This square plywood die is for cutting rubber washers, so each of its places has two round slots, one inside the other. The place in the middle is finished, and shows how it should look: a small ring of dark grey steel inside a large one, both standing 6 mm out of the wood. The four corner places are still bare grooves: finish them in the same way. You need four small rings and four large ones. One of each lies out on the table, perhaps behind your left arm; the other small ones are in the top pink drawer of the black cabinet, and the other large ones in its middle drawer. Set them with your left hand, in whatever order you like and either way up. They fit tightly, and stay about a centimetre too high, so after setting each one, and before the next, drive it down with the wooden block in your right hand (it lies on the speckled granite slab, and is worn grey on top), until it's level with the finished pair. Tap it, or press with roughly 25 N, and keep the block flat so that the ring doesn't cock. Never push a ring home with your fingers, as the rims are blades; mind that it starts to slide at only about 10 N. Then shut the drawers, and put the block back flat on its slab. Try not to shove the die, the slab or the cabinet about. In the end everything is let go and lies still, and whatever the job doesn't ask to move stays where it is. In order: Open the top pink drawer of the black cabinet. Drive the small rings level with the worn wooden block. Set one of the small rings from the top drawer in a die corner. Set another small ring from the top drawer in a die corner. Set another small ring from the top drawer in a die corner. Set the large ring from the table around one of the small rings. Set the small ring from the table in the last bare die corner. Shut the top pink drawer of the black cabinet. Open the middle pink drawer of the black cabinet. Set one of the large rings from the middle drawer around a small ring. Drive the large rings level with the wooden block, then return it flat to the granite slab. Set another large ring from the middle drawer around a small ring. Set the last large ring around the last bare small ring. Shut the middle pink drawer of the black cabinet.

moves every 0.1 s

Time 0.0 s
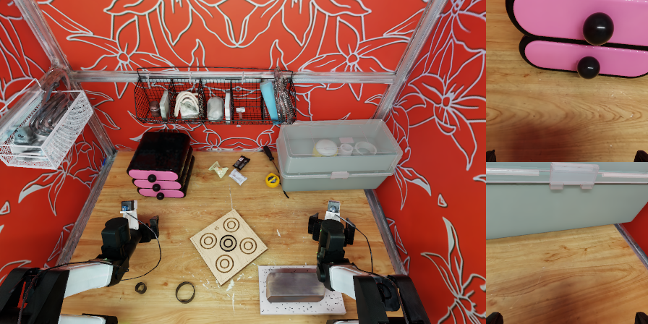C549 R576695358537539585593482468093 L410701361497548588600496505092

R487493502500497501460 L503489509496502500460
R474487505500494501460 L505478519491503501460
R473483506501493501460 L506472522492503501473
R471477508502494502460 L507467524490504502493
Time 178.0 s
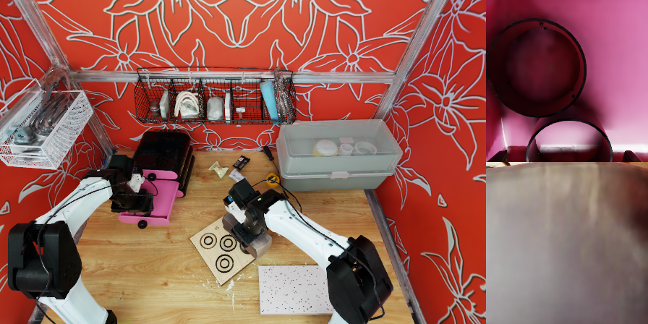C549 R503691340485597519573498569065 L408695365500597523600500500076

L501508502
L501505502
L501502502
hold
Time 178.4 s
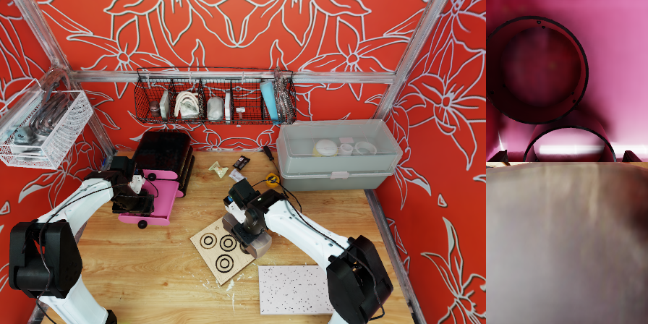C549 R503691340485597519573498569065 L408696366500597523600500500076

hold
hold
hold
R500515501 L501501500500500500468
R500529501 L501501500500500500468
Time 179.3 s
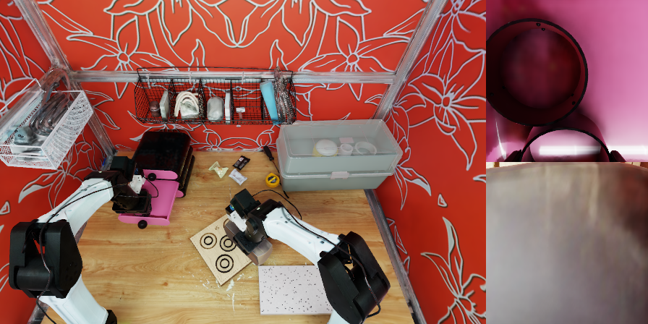C549 R504702339487598517573498569065 L408696366500597524600500500057

R513543485491499493490
R513542485491499492490
R517541481488499490490 L500487496500500500506
R521546476485499487490 L500474492
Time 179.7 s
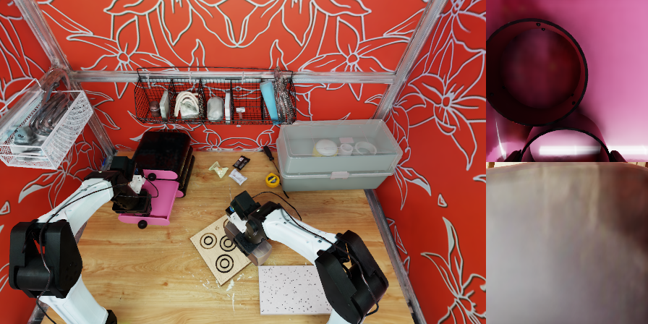C549 R504704339487598517573498569065 L408696366500597523600500500057

R521546475486499488490 L505461493
R522546475487499489490 L510448496
R522546474487499490490 L514441500503501500500
R517538480490499492490 L526453500503505500500
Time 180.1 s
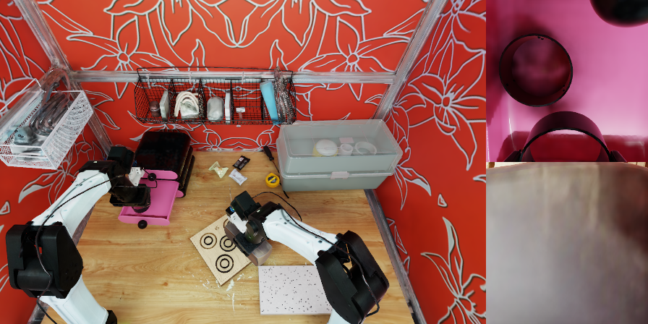C549 R504704339486597518573498569065 L411686367501597523600500498057

R512529486493499494490 L536469498501508500500
R507521492496500497490 L543481498499510500500
R507520493496500497490 L530486498499507500500
R504511497497499498490 L529490502500506500500
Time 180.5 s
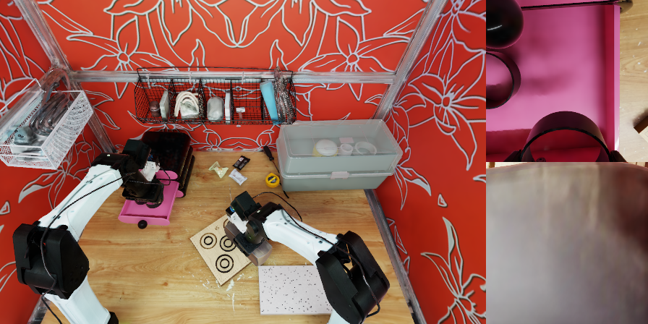C549 R504704339486597518573498569065 L423681367504597524599500486057

R500501501499499499490 L532494503499506500500
R497492505501499501490 L540494506500508500500
R496490506 L535493506501507500500
R496482506 L534494503501507500500
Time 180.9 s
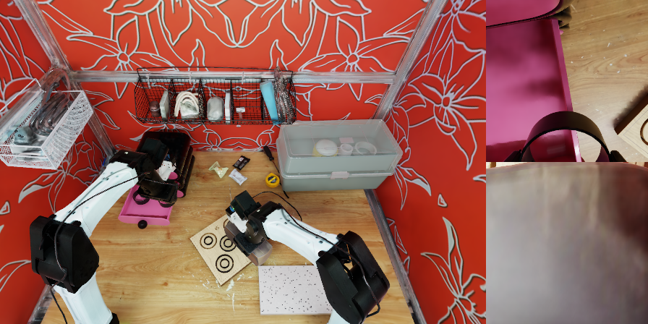C549 R504703339486597518572498569065 L435682369506597522597500476057

R497475506 L534495503501506500500
R498470505 L540496504501508500500
R499475503 L534497503501506500500
R510477496501501501490 L534499501501507500500
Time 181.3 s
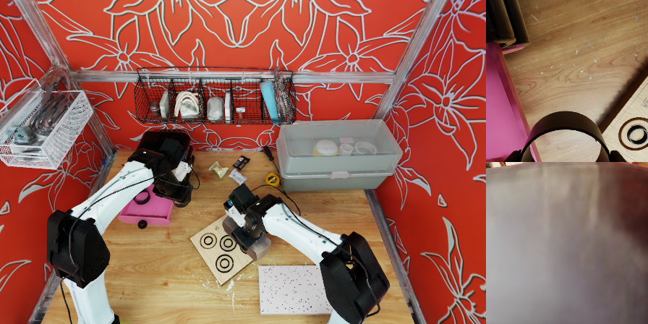C549 R503697340486597518572497569065 L447683369508597521594500467057

R520478490501503501490 L534500500501507500500
R528476486500504501490 L540502501502508500500
R525481487500504500490 L533500501502507500500
R530491486499505500490 L534503499502507499500
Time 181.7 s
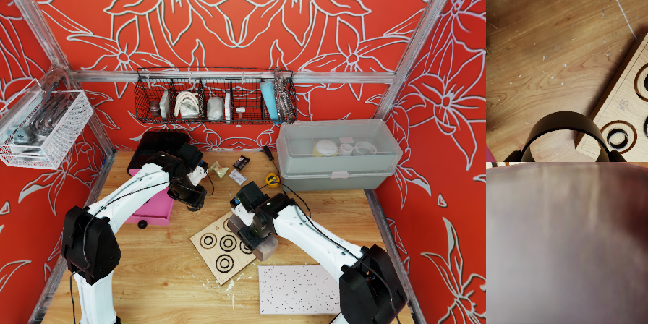C549 R508689337485597521574497567065 L458687367509598518591500458057

R533501483498505499490 L534504499503508499500
R538505479498506499490 L540507499503509498500
R531503484498505500490 L534504500503508498500
R529501485499504501490 L535506499503508498500
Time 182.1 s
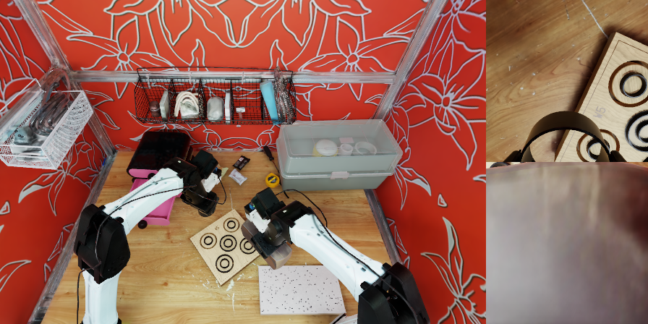C549 R518690332488597519578497562065 L467692365510598517587500450057

R528501486500504501490 L536506499504509498500
R532503484500504501490 L541509497504510498500
R526503486499503501490 L535507498504509498500
R528504484499503501490 L533507498503510498500
